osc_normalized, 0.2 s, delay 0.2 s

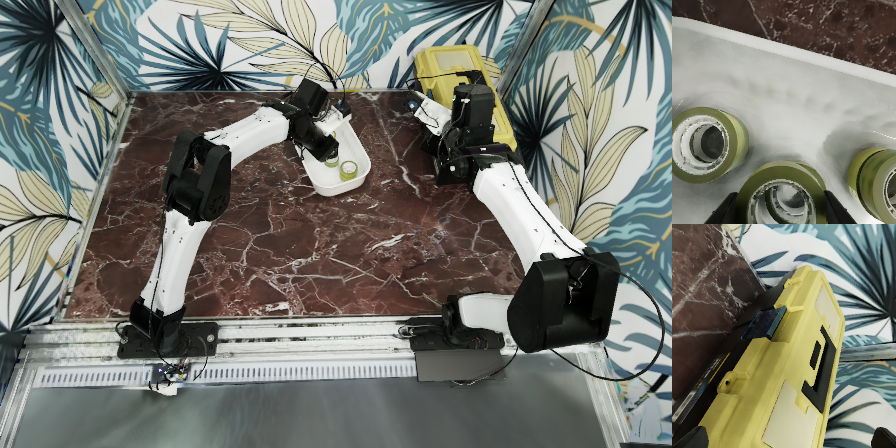R 396 -294 250, 87 -12 -48, 38 -49 79, 89. L 479 -42 53, 34 -41 -85, -79 -61 -2, 46. Camera -174 -34 842, 47 -2 -88, -3 -100 1

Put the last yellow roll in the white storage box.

[0.000, -0.003, 0.001, 0.000, 0.000, 0.000, -0.99, 0.002, 0.000, -0.001, 0.000, 0.000, 0.000, 0.23]
